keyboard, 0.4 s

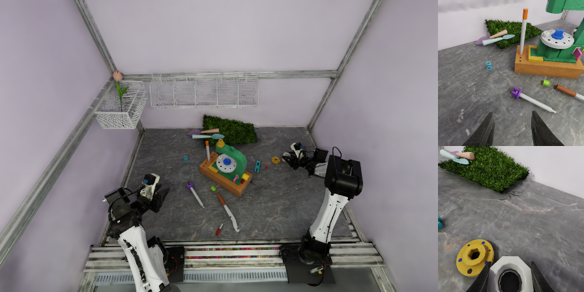R 393 850 615, -61 37 70, 75 -1 66, 38. L -234 688 330, 44 42 79, 88 -1 -48, 38. Camera 888, 0 78 63, 100 0 0

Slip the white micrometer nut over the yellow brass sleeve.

R> a19 r54 s15 k4 q4 j1 x7
